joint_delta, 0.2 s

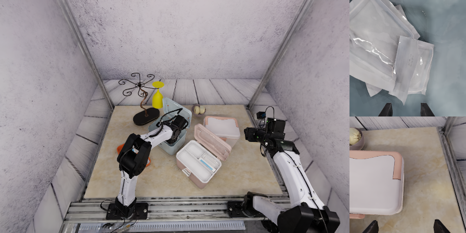R joints -10 62 57 -35 -5 -4, 329 -351 245, 76 -5 -65, -7 -100 0, 61. L joints -35 116 85 -40 -17 -85, 407 83 81, 45 6 -89, 72 -61 32, 29. Camera -121 75 900, 65 -2 -76, -2 -100 1

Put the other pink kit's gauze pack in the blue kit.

R500500500500500500501 L500485534424499502501
